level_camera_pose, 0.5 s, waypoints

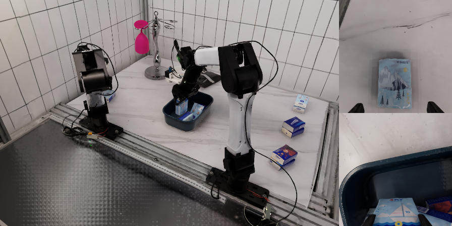R 51 611 920, -25 94 25, 70 -1 71, 42. L -311 640 1075, 16 83 54, 96 0 -28, 67. Camera 718, 0 59 81, 100 -1 0
R513653480475594525570499571042 L422660519516583554596500472067

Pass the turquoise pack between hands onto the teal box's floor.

R513640479476594526571499570035 L422660519516583553596499472068
